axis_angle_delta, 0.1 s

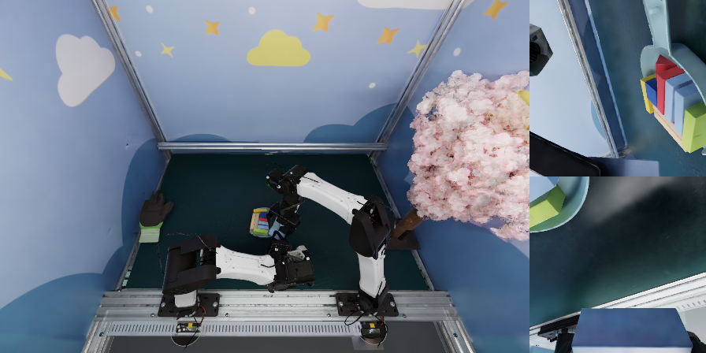R 213 -2 140, -35 25 -90, -57 -82 0, 59. L 198 8 125, 93 5 -36, -36 25 -90, 28. Camera -135 56 869, 64 -1 -77, 0 -100 1

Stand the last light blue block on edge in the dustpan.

right position: 0.0 0.0 0.0; rotation: 0.33 -0.92 0.23 0.1; gripper: 5.0
left position: 0.0 0.0 0.0; gripper: 4.5
